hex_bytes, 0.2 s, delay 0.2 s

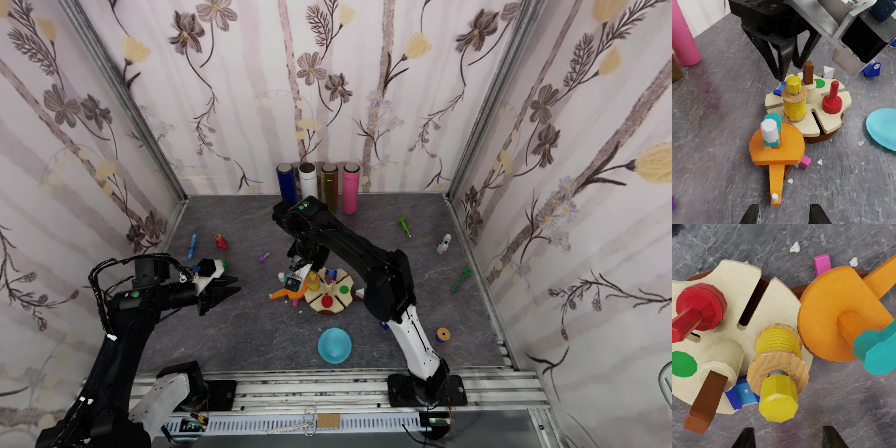R -71 720 435, -1 100 2, -93 -1 36, 33. L -261 666 350, 83 39 41, 42 7 -91, 25. Camera 877, 0 77 64, 100 0 0

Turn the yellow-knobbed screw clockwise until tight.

7FF7FE811800800800AAC800800800800800800BF3
